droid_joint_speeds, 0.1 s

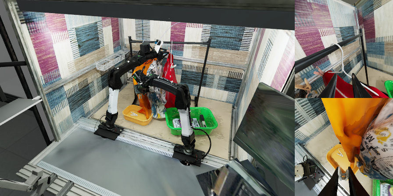R joints 77 105 109 -55 26 29, 187 136 278, 54 45 -70, 62 -79 -3, 19. L joints -26 102 116 -9 17 14, 462 29 514, 73 -68 7, -64 -72 -26, 32. Camera -884 -374 969, 78 33 -53, 39 -92 0

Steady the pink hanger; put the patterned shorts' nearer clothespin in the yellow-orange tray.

[0.00, 0.19, -0.05, 0.02, -0.20, -0.37, 0.81, 0.01, 0.01, 0.01, -0.02, 0.00, 0.00, 0.63]
